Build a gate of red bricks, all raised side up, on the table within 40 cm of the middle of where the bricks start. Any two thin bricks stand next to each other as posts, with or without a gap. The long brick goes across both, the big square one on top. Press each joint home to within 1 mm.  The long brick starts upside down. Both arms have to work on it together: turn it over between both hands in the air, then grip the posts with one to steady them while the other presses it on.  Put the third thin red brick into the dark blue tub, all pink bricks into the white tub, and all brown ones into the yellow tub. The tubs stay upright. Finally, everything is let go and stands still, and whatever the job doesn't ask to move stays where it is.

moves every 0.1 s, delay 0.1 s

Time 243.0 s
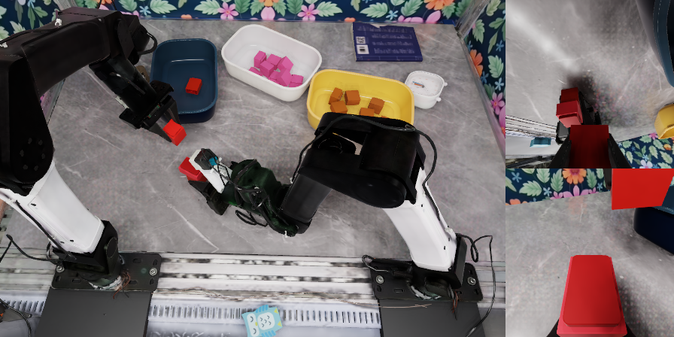C562 R468671339418533547550499587032 L460648349539591485556490582031

L500510473485493499490
L504509476487496497490
L506507479490498497490
L506505482491499498490
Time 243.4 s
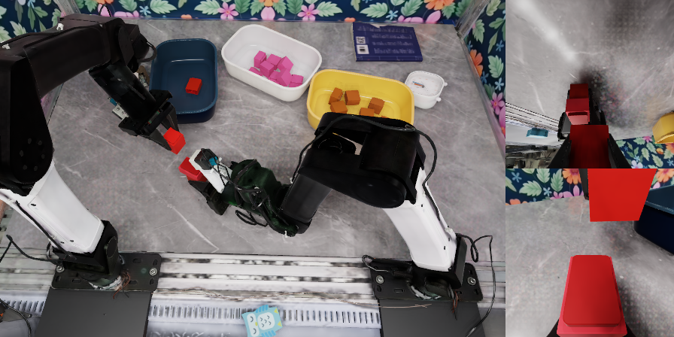C562 R468671339418533547550499587032 L460649346541589480552495585031

L506506483492499498490
L506506484492499498490
L507507483492500498490
L508506484493500498490
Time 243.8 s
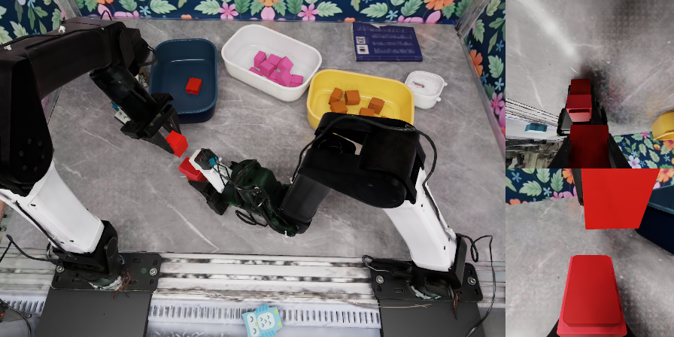C562 R468671339418533547550499587032 L462650344544587478550496586031

L505506486494500499490
L503505487494500500490
L501505489495500500490
L500505489495500501490
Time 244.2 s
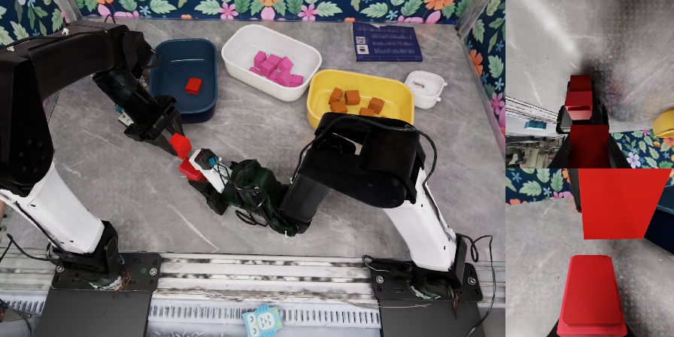C562 R468671339418533547550499587032 L463650343546586477550496586031

L500505489495501501490
L499505488495501501490
L499504490495501501490
L499503492496500501490
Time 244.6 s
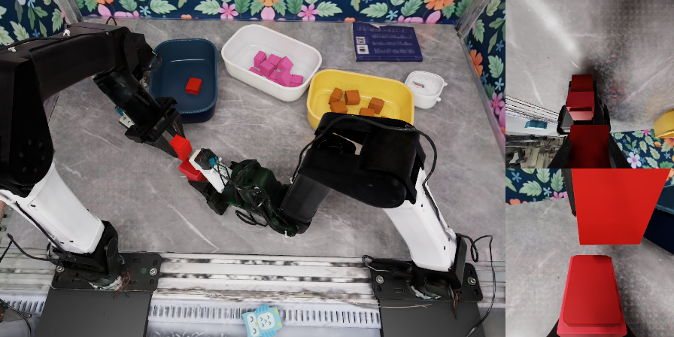C562 R468671339418533547550499587032 L463651342546585475550498586031

L499502494497500501490
L499502496
L499501497
hold
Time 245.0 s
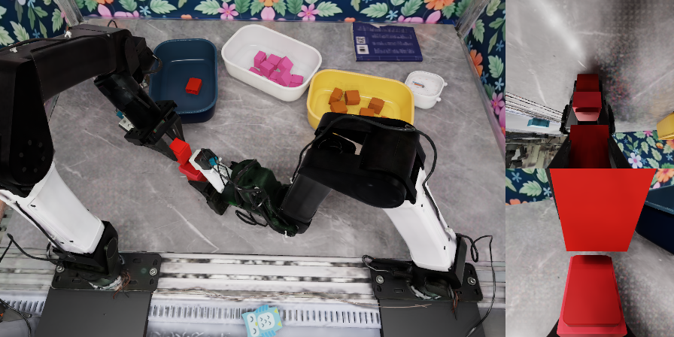C562 R468671339418533547550499587032 L463651340545585474551500586031

hold
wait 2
L503501498
L507502495
L507502495
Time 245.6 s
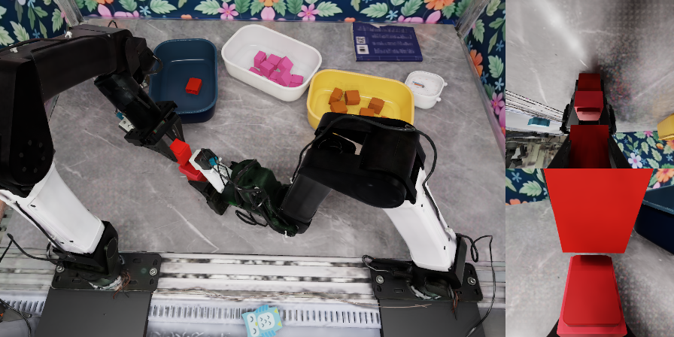C562 R468671339418533547550499587032 L464651339545585472551502586031

L507501497
L506500501504499500490
L507500501505499500490
L507502502505499500490
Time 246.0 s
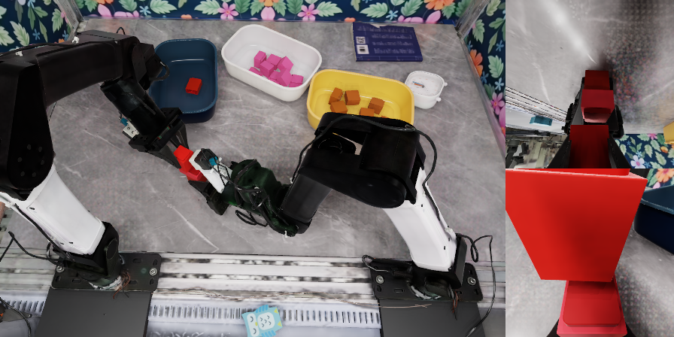C562 R468671339418533547550499587032 L466652336544585470551504586031

L507504503505499499490
L506505504504499499490
L505503505504499499490
L504500507504499499490
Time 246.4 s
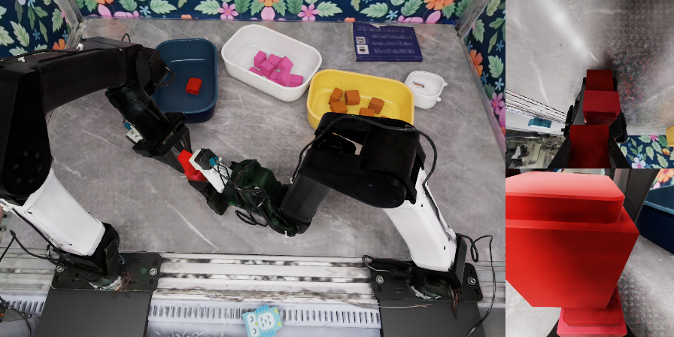C562 R468671339418533547550499587032 L467654335544585471551504586031

L503499507504499499490
L502499506504499499490
L502499506504500499490
L502498505504500499490
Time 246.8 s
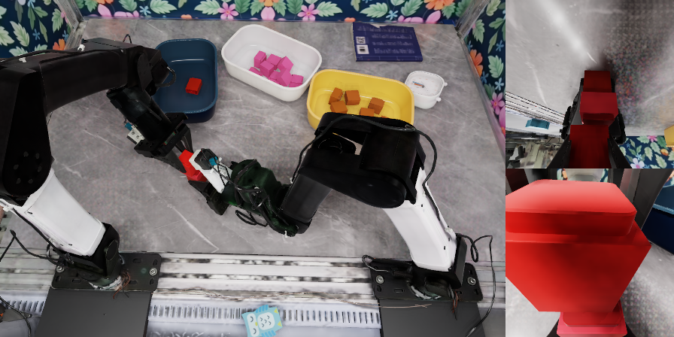C562 R468671339418533547550499587032 L468654335544585472550503587031

L501498505503500499490
L501498503
hold
hold
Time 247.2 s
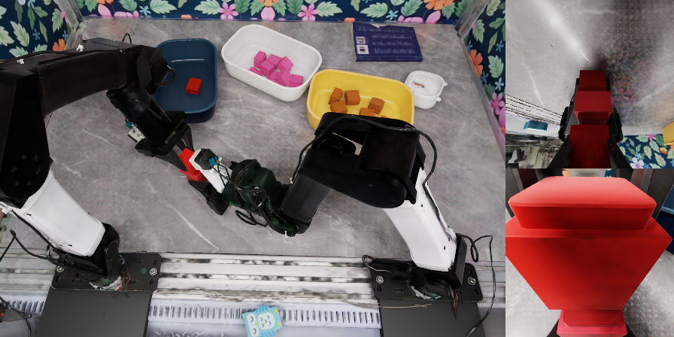C562 R468671339418533547550499587032 L468654336544586474550501587031

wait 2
L501501500
L503502500500499499490
L504503500
L505504499499498499490
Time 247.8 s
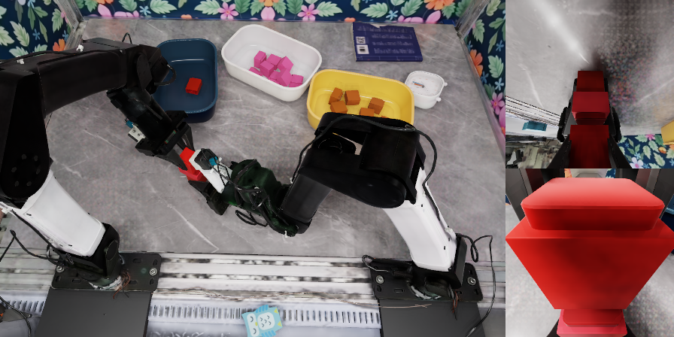C562 R468671339418533547550499587032 L468654337544586475550500587031

L504503499
L503502499
L502501499
L501501498
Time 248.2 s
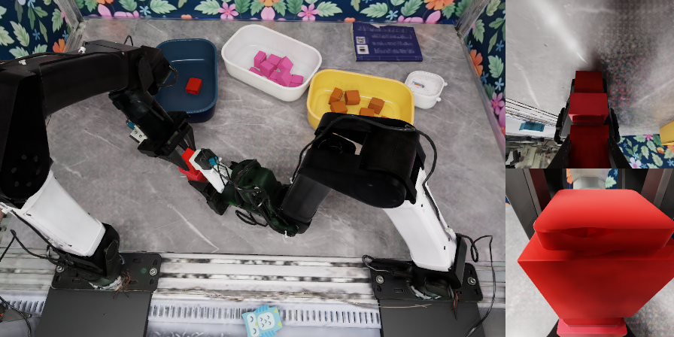C562 R468671339418533547550499587032 L469655337545586475549500587031

L501501498
hold
hold
hold
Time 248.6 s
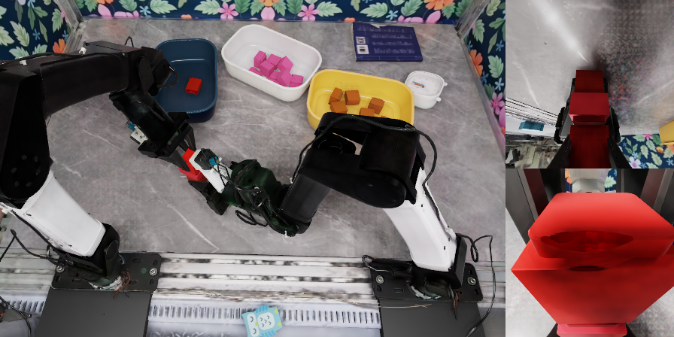C562 R468671339418533547550499587032 L469655336546585475548500588031

hold
L500505500
L500509500
L500512500
L498516500
L497516501
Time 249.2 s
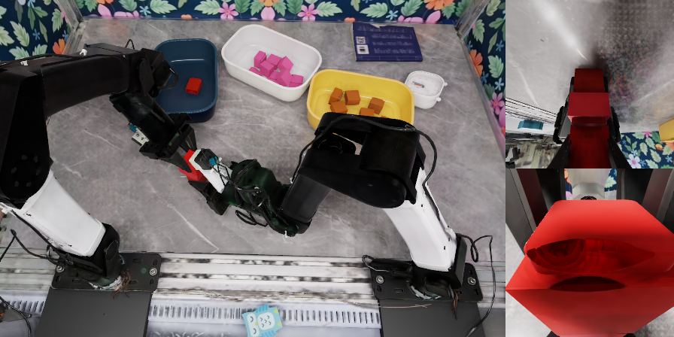C562 R468671339418533547550499587032 L470655336547584475548499588031

L497519500
L497521499499501503490
L497524499499501503490
L497527499499501503490
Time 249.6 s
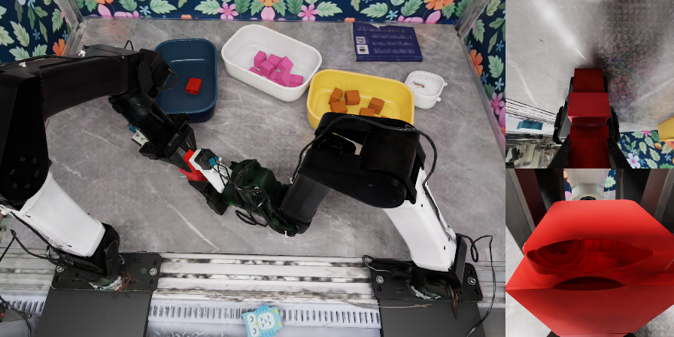C562 R468671339418533547550499587032 L470655336548584476548498588031

L497529499499501503490
L497530500499501504490
L497529501499502504490
L498529501499502504490
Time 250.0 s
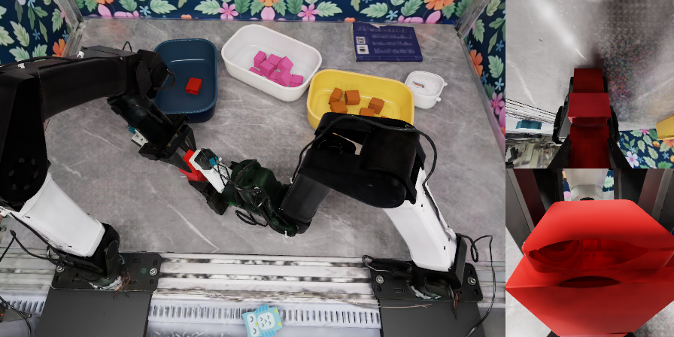C562 R468671339418533547550499587032 L470655336549584476547498588031

L498529501499502504490
L498529501499502504490
L498529501499502504490
L498529501499502504490
L497529501499502504490
L498529501499502504490
L495529499499502504490
L492529498499503504490
L490529497499503504490
L488529495499504505490
L485529494499504507490
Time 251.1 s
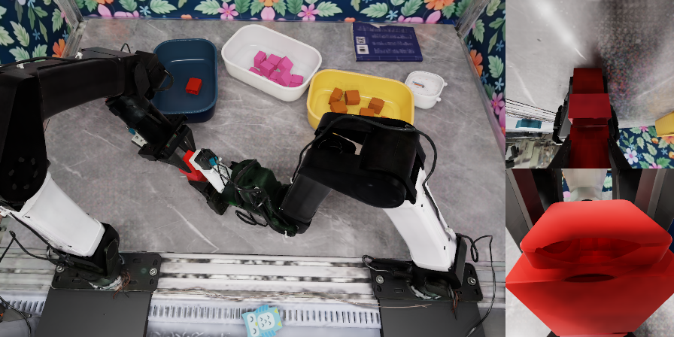C562 R468671339418533547550499587032 L470655336552582476547495588031

L483529493499503508490
L481528491497503509490
L478527491498503510490
L477527490497504510490
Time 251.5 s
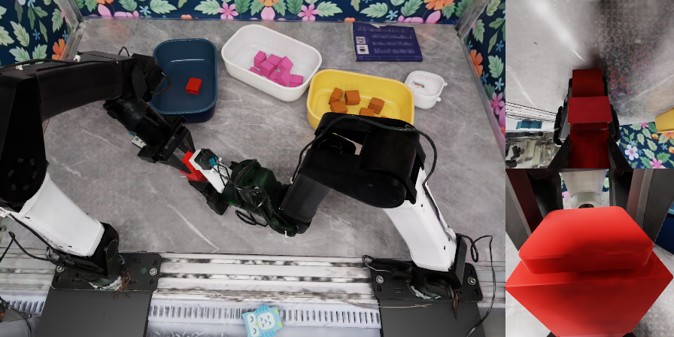C562 R468671339418533547550499587032 L470656336554581477547493588031

L475527488497505511490
L480527491497504512490
L484528493496504513490
L486528494496504514490
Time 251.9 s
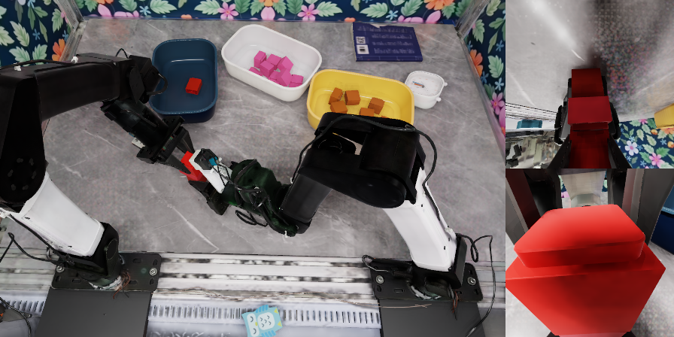C562 R468671339418533547550499587032 L469656336556579478547491588031

L485528495496503514490
L488528497497503514490
L490528498497503513490
L492528499497503513490
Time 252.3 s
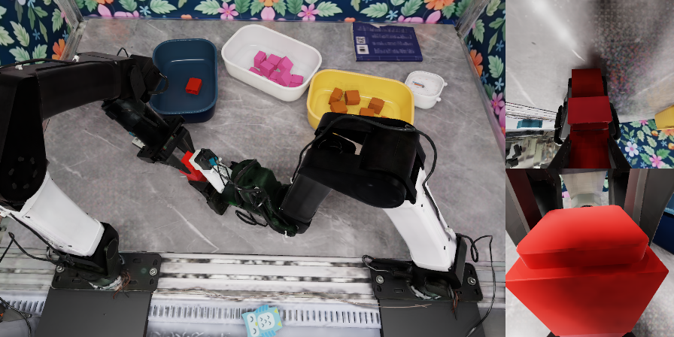C562 R468671339418533547550499587032 L470656336555580477548492588031

L494528500497503512490
L494527500497503511490
L494527500498503510490
L494527500499503509490
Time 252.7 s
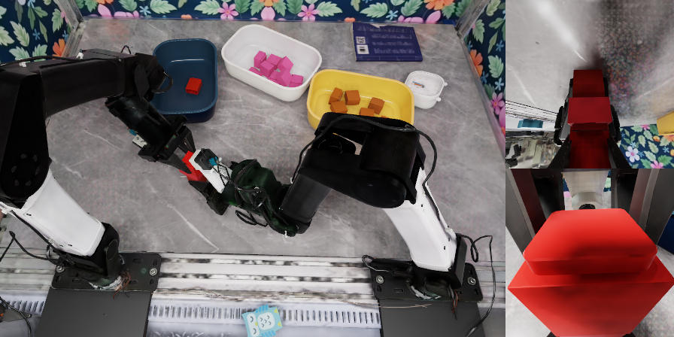C562 R468671339418533547550499587032 L470656336552581475548496588031

L494527500499503508490
L494527500499503508490
L494527500499503508490
L494527500499503508490
L494527500499503508490
L494527500499503508490
L495520500499502508490
L497513500499502508490
L498508500499501508490
L499503500499500507490
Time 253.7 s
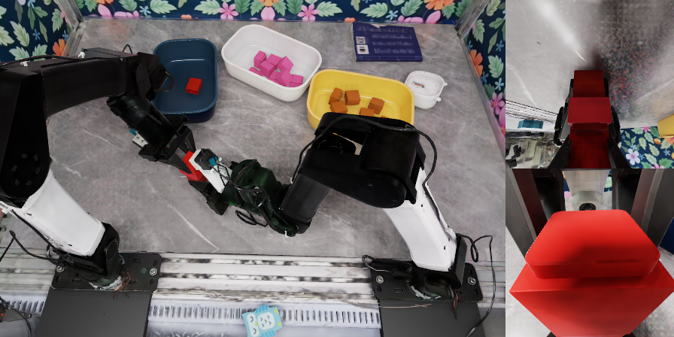C562 R468671339418533547550499587032 L470656336550583475548498588031

L499504501500500505490
L498504501500500504490
L498504501500500503520
L498504501500500503520
